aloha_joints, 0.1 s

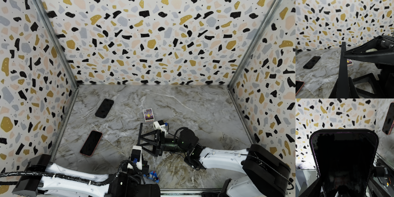R joints 52 85 33 54 -33 95, 179 73 239, 10 99 3, -4 3 -100, 74. L joints -94 66 41 -35 -87 -58, 147 91 244, 99 -11 -4, -11 -99 -5, 9. Camera -138 62 889, 65 -1 -76, 0 -100 1
[-1.645, 1.155, 0.715, -0.620, -1.513, -1.011, 0.10, 0.914, 1.483, 0.568, 0.948, -0.573, 1.652, 0.79]

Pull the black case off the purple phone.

[-1.656, 1.149, 0.718, -0.558, -1.457, -0.977, 0.00, 0.926, 1.499, 0.619, 0.926, -0.580, 1.631, 0.49]
